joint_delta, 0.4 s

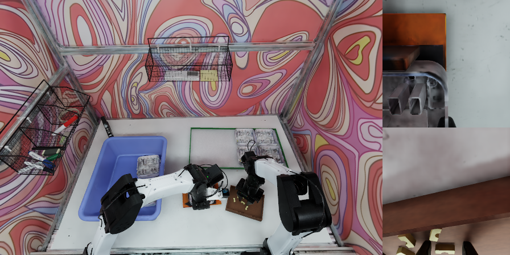R joints 6 97 52 -55 -8 42, 225 -256 19, -18 12 -98, -60 -80 1, 27. L joints -60 123 94 -55 3 27, 213 -70 38, 1 -11 -99, -100 -7 0, 2. Camera -100 -44 873, 66 1 -75, -1 -100 -3

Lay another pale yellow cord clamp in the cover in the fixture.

R500500500500500500501 L508522506511495507515
